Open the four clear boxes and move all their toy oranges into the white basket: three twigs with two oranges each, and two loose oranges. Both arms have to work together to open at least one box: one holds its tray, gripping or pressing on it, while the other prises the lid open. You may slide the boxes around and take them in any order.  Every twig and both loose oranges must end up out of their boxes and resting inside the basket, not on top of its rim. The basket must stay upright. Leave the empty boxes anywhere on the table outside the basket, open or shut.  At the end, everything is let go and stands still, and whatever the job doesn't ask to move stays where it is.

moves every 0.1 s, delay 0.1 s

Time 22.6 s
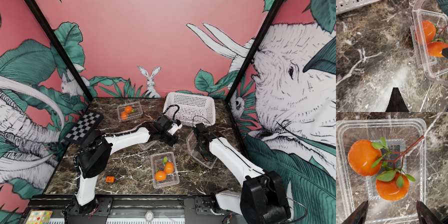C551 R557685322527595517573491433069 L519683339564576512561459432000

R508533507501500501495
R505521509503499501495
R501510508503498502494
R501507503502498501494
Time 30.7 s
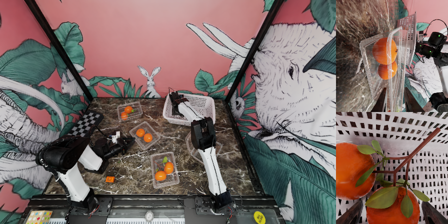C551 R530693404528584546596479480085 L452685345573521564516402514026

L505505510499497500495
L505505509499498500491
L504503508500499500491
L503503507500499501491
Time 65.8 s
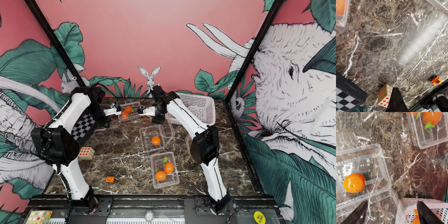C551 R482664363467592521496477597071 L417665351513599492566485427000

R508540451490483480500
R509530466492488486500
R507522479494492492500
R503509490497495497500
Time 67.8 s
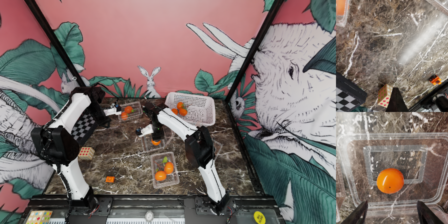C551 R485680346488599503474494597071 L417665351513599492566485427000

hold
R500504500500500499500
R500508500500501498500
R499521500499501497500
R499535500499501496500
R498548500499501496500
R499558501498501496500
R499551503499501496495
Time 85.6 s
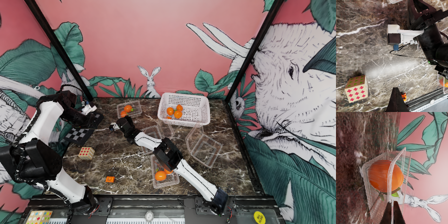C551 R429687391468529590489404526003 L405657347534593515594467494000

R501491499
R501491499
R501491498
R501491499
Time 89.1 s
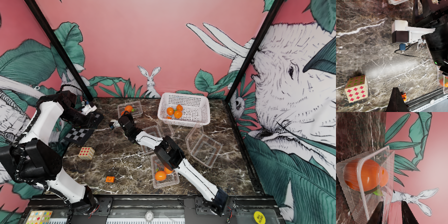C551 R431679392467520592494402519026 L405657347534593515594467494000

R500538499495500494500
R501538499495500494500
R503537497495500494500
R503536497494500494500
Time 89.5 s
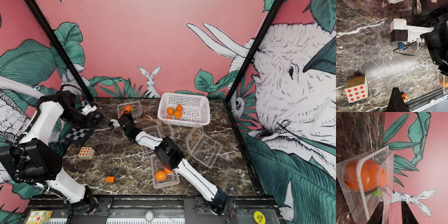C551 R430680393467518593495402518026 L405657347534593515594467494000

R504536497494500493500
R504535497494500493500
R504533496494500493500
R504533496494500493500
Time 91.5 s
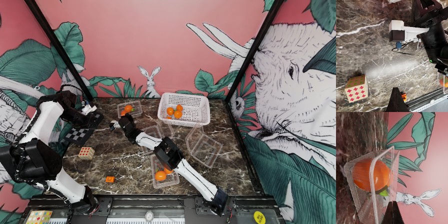C551 R430683393468519593494402518000 L405657347534593515594467494000

R508492488494503497540
R507487490497503499540
R502480494500502502526
R495460500507502510500
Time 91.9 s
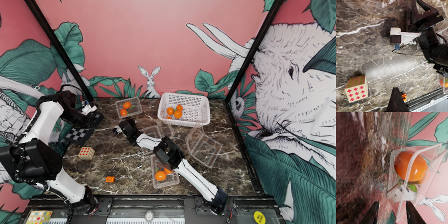C551 R435695389473534590482406530039 L405657347534593515594467494000

R493460501507501511500
R494467501507501510500
R494468501506501509500
R493469501506500509500
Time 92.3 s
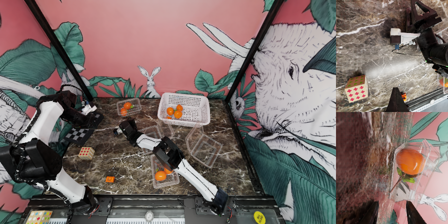C551 R435696389473533590483406529040 L405657347534593515594467494000

R493470502505500508500
R493472503505500507500
R492472506505500507500
R491473508504500507500
R491472510505500508500
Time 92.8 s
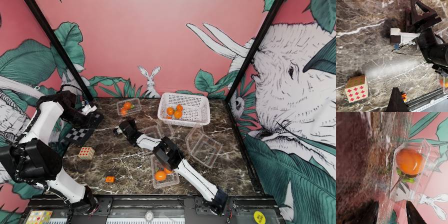C551 R435695389473533591483406529040 L405657347534593515594467494000

R491471510505500508500
R492471508505500508500
R493470507505500508500
R494470506505500508500
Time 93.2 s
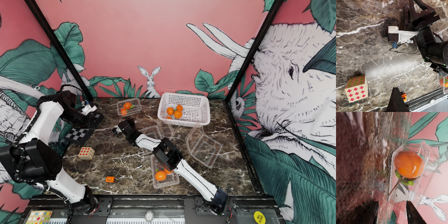C551 R433695390474532591484406529040 L405657347534593515594467494000

R494470506505500508500
R495470506505500508500
R495470505505500507500
R495470505505500507500
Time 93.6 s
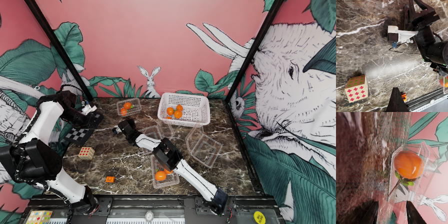C551 R433695390474532591484406529040 L405657347534593515594467494000

R495470505505500507500
R495471505505500507500
R495471505505500507500
R495472504505500507500
R496474504505500507500
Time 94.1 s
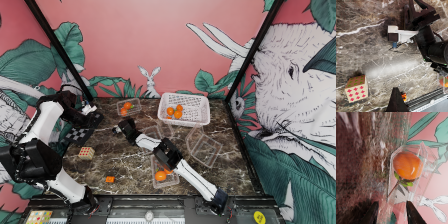C551 R433695391473532591484405528040 L405657347534593515594467494000

R496477503504500506500
R497480502503500505500
R498482502503500504500
R499485501502500503500
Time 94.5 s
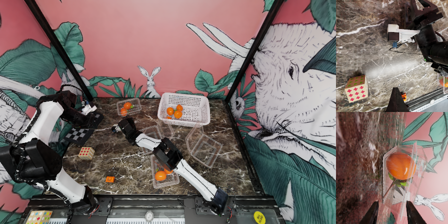C551 R432692391472529591487404526040 L405657347534593515594467494000

R499487501
R500489500
R500490500
R500491500
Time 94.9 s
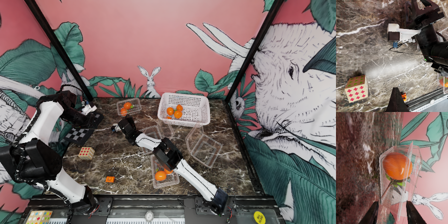C551 R432691391471527592489404525040 L405657347534593515594467494000

R500496500
R501502500
R501506499
R501507499
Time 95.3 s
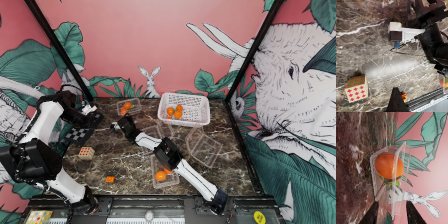C551 R431687392471526592490403524040 L405657347534593515594467494000

R501507499
R501506499
R501506499
R501505499
R500504500
R500503500
R500502500
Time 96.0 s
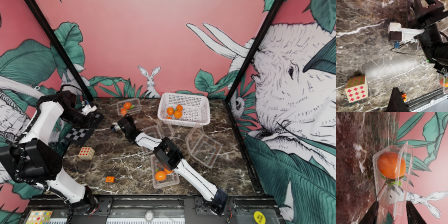C551 R432688392471527592490404525040 L405657347534593515594467494000

R500502500
R501502501500500500486
R501502502500500500486
R505502507500499500492
R509502513
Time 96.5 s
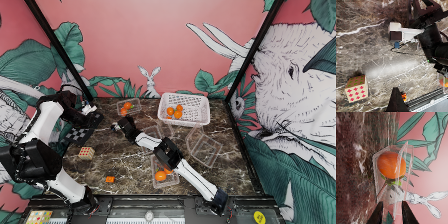C551 R432688392471527592490404525027 L405657347534593515594467494000

R513502519501498500500
R515502522
R514502520502497500500
R510502517502496500500
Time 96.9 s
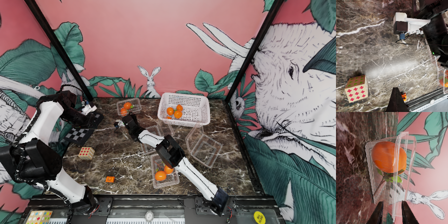C551 R437688398471527592491404525027 L405657347534593515594467494000

R504503509502496499500
R500502504501496499500
R497503500501497499500
R497503499
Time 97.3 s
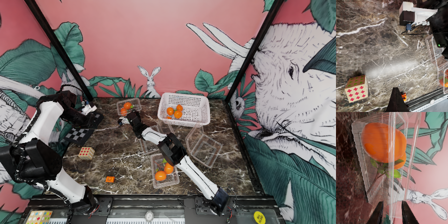C551 R440688403470526592491403525027 L405657347534593515594467494000

R497503498
R497503498
R497503498
R497503498
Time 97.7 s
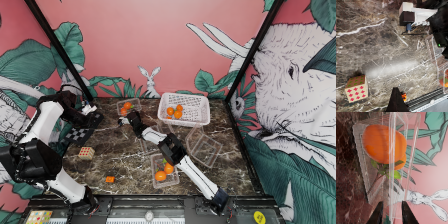C551 R440688403469526591491403525027 L405657347534593515594467494000

R498503498
R499504499
R499505499
R499504499
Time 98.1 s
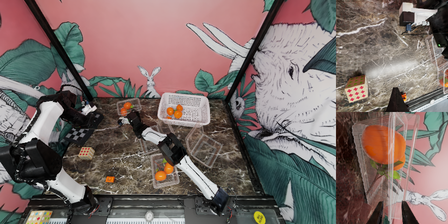C551 R440688403468525591490403523027 L405657347534593515594467494000

R499504499
R500505499
R500505499
R500505500
R500505500
R500505502500500499495
R500506504500500499495
R500506505500500500491
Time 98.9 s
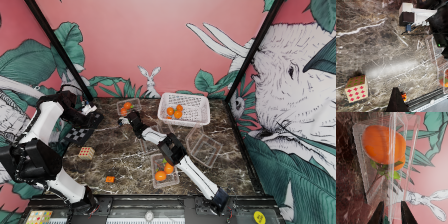C551 R440688403468525591490403523023 L405657347534593515594467494000

R500503507500500500491
R500501506500500500493
R501503505
R501504503498500499494
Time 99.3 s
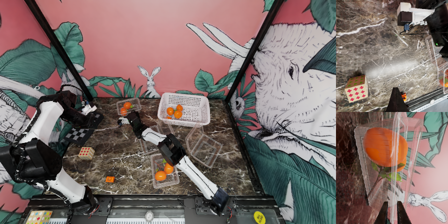C551 R439689403468524592491403522013 L405657347534593515594467494000

R501504503498500498495
R502506502498500498495
R502506502498500498495
R503506502498500498495
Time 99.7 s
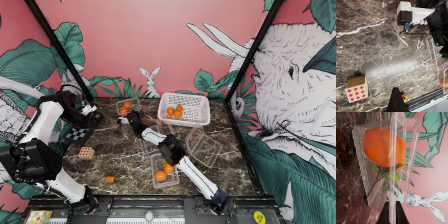C551 R438688404467524592491403522009 L405657347534593515594467494000

R502506502498500498506
R502506501
R503506500
R503506500
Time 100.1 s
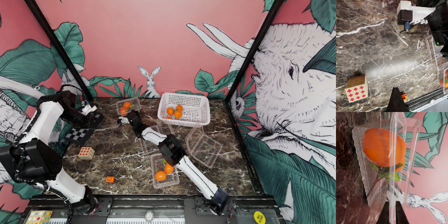C551 R438688404467524591491403522009 L405657347534593515594467494000

R503506500
R502506500
R502506500
R502506499
R502506499
R501506499
R501506499
R501506499
R501506499
R501505499
R501505499
R501505499
R501505499
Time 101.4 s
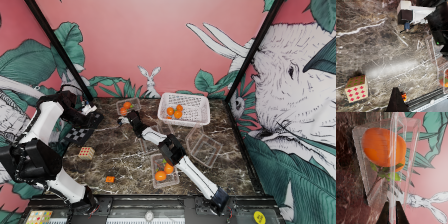C551 R438688404467524591491403522009 L405657347534593515594467494000

R501505499
R501503499
R501503499
R500503499
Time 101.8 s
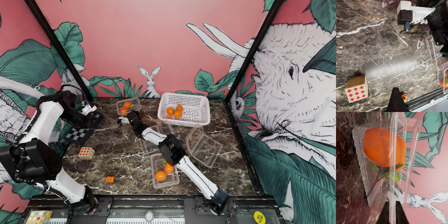C551 R438688404467524591491403522009 L405657347534593515594467494000

R500503500
R500503499
R500502499
R501502500
R500502500
R500502500
R500502500
R501502500
R500502500
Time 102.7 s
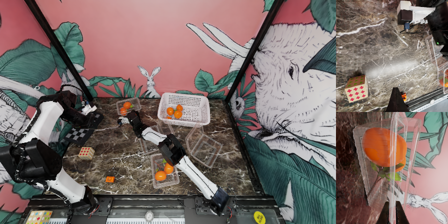C551 R438688404467525591491403523009 L405657347534593515594467494000

R500502500
R500500500
R500499500
R501492500
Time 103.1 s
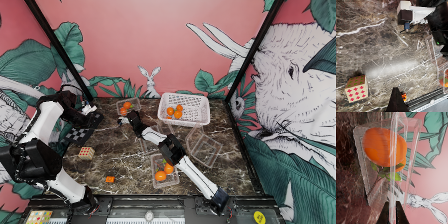C551 R438688404467525591491403523009 L405657347534593515594467494000

R501485499
R500475498501501501500
R499466498503501503500
R497462491506502506500
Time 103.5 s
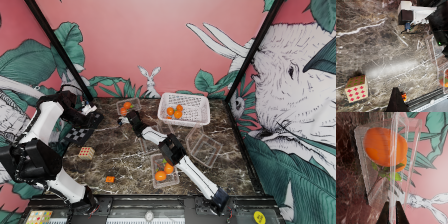C551 R439688404467527590489404525010 L405657347534593515594467494000

R494458485508503508500
R491459473508503509500
R486459463509503509500
R482461453509501510500
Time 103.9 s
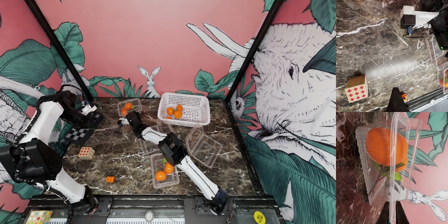C551 R441688399471530591487405527010 L405657347534593515594467494000

R479461447509500510500
R479462443509499511500
R480463440508499512500
R484464437508499512500
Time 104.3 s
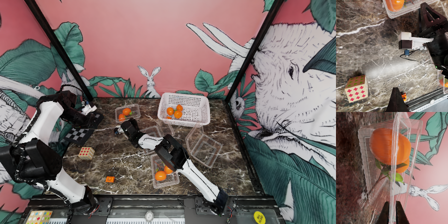C551 R439687383473530591486405527010 L405657347534593515594467494000

R486465435508499512500
R490465433507500513500
R493466432507500513500
R499467430506500513500
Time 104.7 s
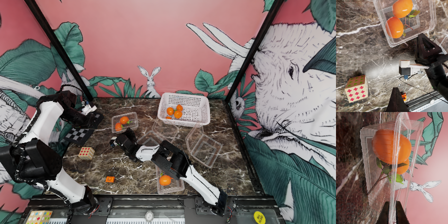C551 R439687362472529592485405526010 L405657347534593515594467494000

R502469429506500513500
R507470429505500513500
R509472429505500513500
R511476434504499512500
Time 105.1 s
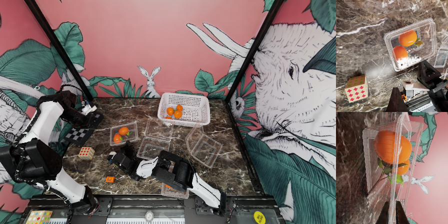C551 R443687338472529592484405525010 L405657347534593515594467494000

R510479439503497511500
R505482455502496510500
R499484467501496510500
R494489481501497510500
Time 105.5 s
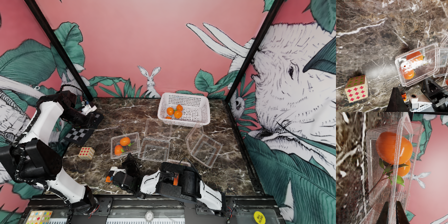C551 R449687321470528591482404523010 L405657347534593515594467494000

R492494488501497510500
R490499491501497509500
R490504492501497508500
R490504492501497508517
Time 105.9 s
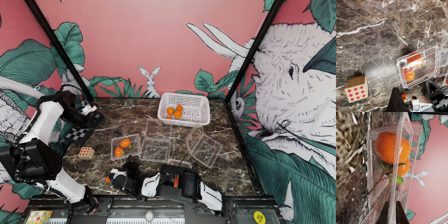C551 R450688319470526592485404522010 L405657347534593515594467494000

R490502493500496507517
R490501493500496507511
R489496494500496508500
R489496494500496508500
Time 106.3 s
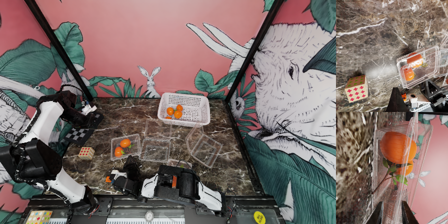C551 R450690318470526592483404522027 L405657347534593515594467494000

R489496494499496509500
R489495494499496509500
R490495495499497508500
R491494497500498507500
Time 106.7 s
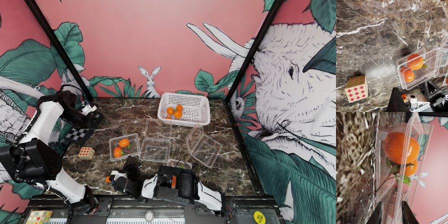C551 R449691317467527591483404522027 L405657347534593515594467494000

R494487501501501508500
R495478504502503510500
R496478505502503510500
R497479505502503509500
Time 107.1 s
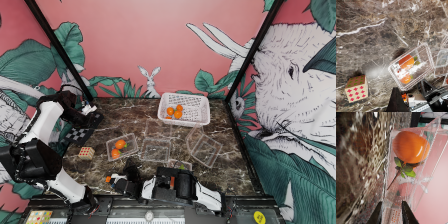C551 R448694315464529589481405523027 L405657347534593515594467494000

R497481504502503507500
R498483504502503506500
R499485504501502504500
R499487503501502503500
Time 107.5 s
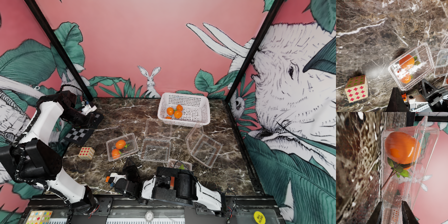C551 R447692316464526590486404523027 L405657347534593515594467494000

R499491501
R499497500
R501502500
R501503500
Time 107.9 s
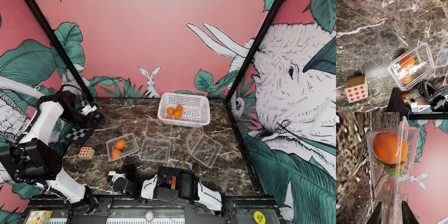C551 R446689316465524590490403522027 L405657347534593515594467494000

R501504500
R501504500
R501503500
R501503499
R500503499
R500502500
hold
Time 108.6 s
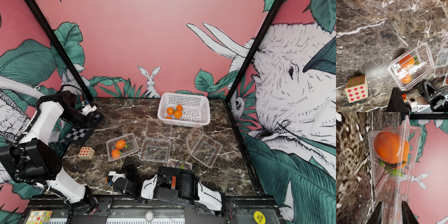C551 R447689316465525590489403522027 L405657347534593515594467494000

hold
hold
R500499499 L503503499496497499500
R500497499 L506506498492493498500
R501490497498499502500 L520520501480486498500
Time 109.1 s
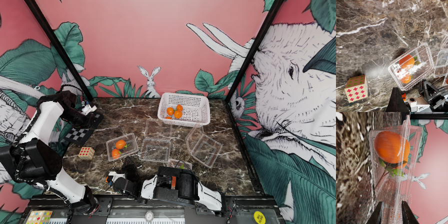C551 R447689316465525590488403522027 L405658346534593515594466496000

R501484496496499505500 L532530505470480498500
R503483493486500517500 L547542514466481501500
R505489490476500528500 L552548518466483504500
R509500488469504534474 L544540516475489505500
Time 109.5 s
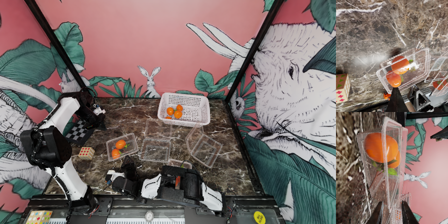C551 R447684316463527589498404528027 L415669351536593493592466517000

R510509489464508536474 L535530513483494505500
R507515491463514536490 L518512504491497504500
R506517493463518535500 L507501500495498503500
R502516495464522535500 L501497496497498502500
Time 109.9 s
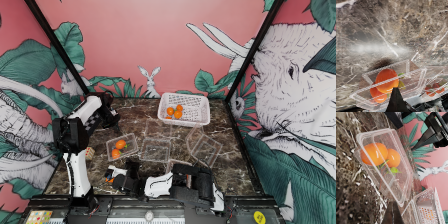C551 R448683313458539582533422554000 L427680356534592480592472526000

R498511497465525536500 L500497496497499502500
R496510500467529536500 L500498496497499502500
R497513502468532535500 L500498496
R497516503471531531500 L500499497
